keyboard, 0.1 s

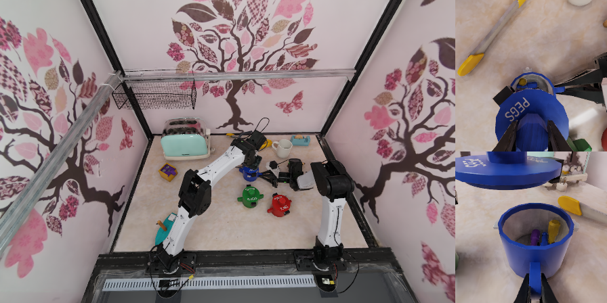R 178 848 545, -92 28 29, 30 0 95, 10. L 108 736 544, 21 90 39, 88 1 -48, 28. Camera 879, -1 76 65, 100 1 0

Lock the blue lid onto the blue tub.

R> x10 L> d3 f2 w4 x28
